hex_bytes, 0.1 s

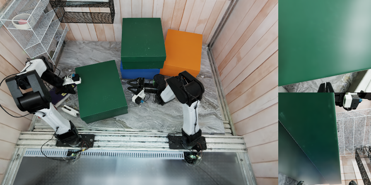R -56 760 474, -98 5 17, -2 -98 17, 52. L -382 776 437, 48 87 -8, 17 -18 -97, 0. Camera 860, 0 87 49, 100 0 0

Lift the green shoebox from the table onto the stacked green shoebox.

7DA7DB81780B81080B6FF7F77FF81A7F68217FFFFF
